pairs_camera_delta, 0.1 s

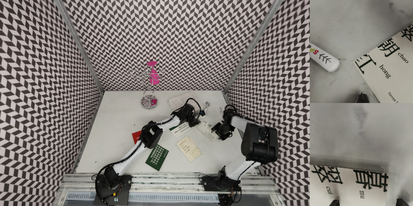R 436 226 903, -6 54 84, 60 69 -40, 55. L 338 144 976, 83 27 49, 11 78 -61, 0. Camera 871, -2 -63 -78

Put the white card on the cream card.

R: position x=-15 y=-7 z=+14 rotation rx=-0.3 ry=-1.1 rz=-0.4 grip=-1 | L: position x=-3 y=+11 z=+8 rotation rx=-1.5 ry=-1.2 rz=+0.9
